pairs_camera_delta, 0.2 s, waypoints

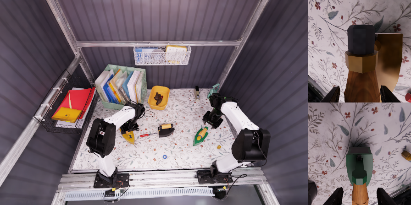R 359 151 830, 0 64 77, 72 53 -45, 43. L -189 198 859, -39 64 66, 77 -17 62, 54. Camera 883, 0 -63 -78

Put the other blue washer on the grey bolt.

R: position x=+0 y=+0 z=+0 grip=+1 | L: position x=+4 y=-12 z=-17 rotation rx=-0.2 ry=+0.1 rz=-0.6 grip=+1
